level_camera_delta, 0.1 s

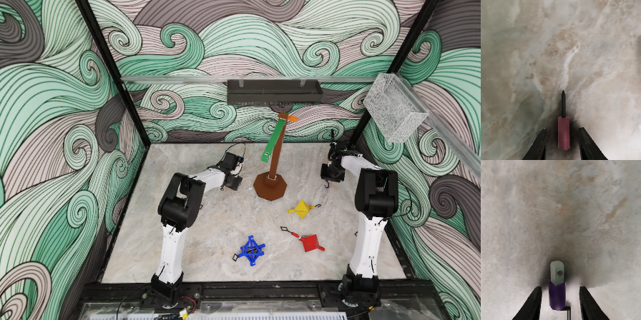R 431 861 627, 10 96 28, 96 -1 -29, 38. L -28 861 607, 18 86 48, 88 7 -46, 34. Camera 876, 0 76 65, 100 -1 0

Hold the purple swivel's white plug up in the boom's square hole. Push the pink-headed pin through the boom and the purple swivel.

R500500500500500500499 L499503499499500500499
